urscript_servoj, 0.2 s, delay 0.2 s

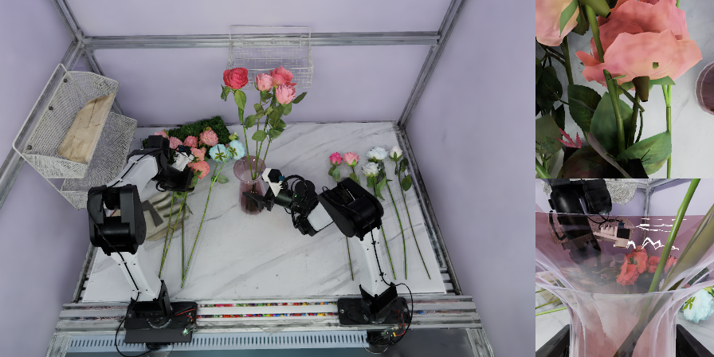R joints 33 124 47 80 -32 2, 370 42 130, 43 90 4, 90 -43 -1, 78. L joints 2 106 77 -47 22 14, 393 253 85, 22 -37 -91, -29 -91 30, 4. Camera -194 -6 994, 56 0 -83, -2 -100 -1
servoj([0.5682, 2.1568, 0.8160, 1.4027, -0.5635, 0.0385]) # right
rq_move(43) # right
servoj([0.0347, 1.8569, 1.3477, -0.8257, 0.3796, 0.2419]) # left
rq_move(245) # left

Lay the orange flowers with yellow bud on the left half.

rq_move(65) # right
servoj([0.0478, 1.8809, 1.3026, -0.7975, 0.4040, 0.2435]) # left
rq_move(255) # left
